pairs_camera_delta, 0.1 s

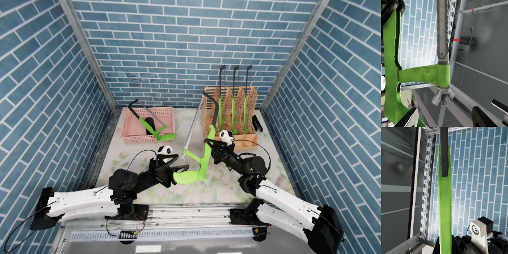R 66 57 606, -80 -59 -11, -46 48 74, 8. L -33 116 510, 84 -48 -24, -53 -65 -55, 59. Camera 882, 5 -62 -78

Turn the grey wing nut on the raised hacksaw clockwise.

R: position x=+4 y=-1 z=-5 rotation rx=+1.8 ry=-6.2 rz=+6.1 grip=-8 | L: position x=-6 y=-3 z=+0 rotation rx=-2.9 ry=+5.3 rz=-5.0 grip=+1
